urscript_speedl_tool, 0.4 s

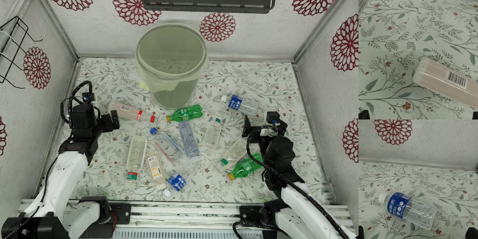R 309 683 344, 2 20 98, 100 -9 0, 94. L -282 721 370, -6 63 77, 99 -6 13, 94. Camera 860, 2 90 44, 100 -2 0

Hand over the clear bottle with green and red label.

speedl(in_tool([0.034, -0.096, -0.059, 0.23, 0.21, -0.11]), a=5) # right
rq_move(32) # right
speedl(in_tool([-0.039, 0.043, -0.022, -0.04, -0.26, 0.08]), a=5) # left
rq_move(0) # left
